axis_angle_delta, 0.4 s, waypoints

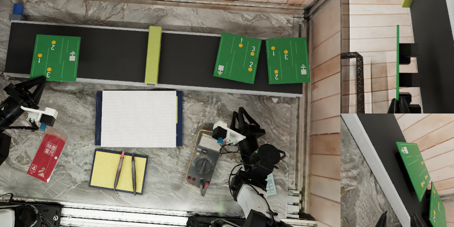R 367 -338 87, 92 22 -33, 40 -44 80, 26. L 414 251 158, 80 -57 -21, -19 10 -98, 3. Camera 252 -144 981, 11 2 -99, 7 -100 -1

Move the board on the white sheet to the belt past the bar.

right position: 1.9 -0.7 1.0; rotation: -0.36 -0.68 0.64 6.5; gripper: 2.7
left position: 2.4 4.0 0.0; rotation: -0.01 -0.29 -0.96 4.0; gripper: 0.0
